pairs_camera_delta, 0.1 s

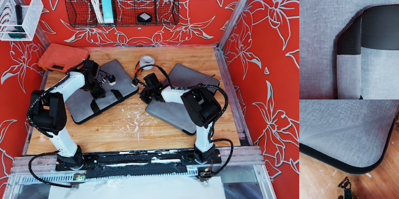R -45 -28 1031, -50 4 86, 54 -77 35, 8. L -262 -26 988, 19 34 92, 56 73 -39, 18. Camera 916, 1 -48 -88

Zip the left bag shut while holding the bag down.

R: position x=+20 y=-13 z=+5 rotation rx=-2.8 ry=-3.1 rz=-3.0 grip=-8 | L: position x=-5 y=+0 z=+1 rotation rx=+0.0 ry=-1.8 rz=-1.1 grip=-18
